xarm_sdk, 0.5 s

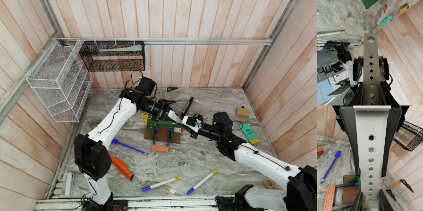R 306 -41 242, 52 84 -18, 80 -39 46, 24. L 303 -10 275, -15 -86 -49, 80 -40 45, 25. Camera -123 71 887, 63 -2 -78, -2 -100 0
right.set_servo_cartesian([305.8, -41.3, 242.2, 112.0, -60.6, 128.9])
right.set_gripper_position(222)
left.set_servo_cartesian([302.6, -9.8, 275.1, 137.6, 48.0, 29.6])
left.set_gripper_position(225)

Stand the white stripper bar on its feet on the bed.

right.set_servo_cartesian([305.8, -41.6, 243.3, 111.6, -60.6, 129.3])
right.set_gripper_position(351)
left.set_servo_cartesian([302.6, -9.9, 276.4, 137.6, 48.0, 29.5])
left.set_gripper_position(0)
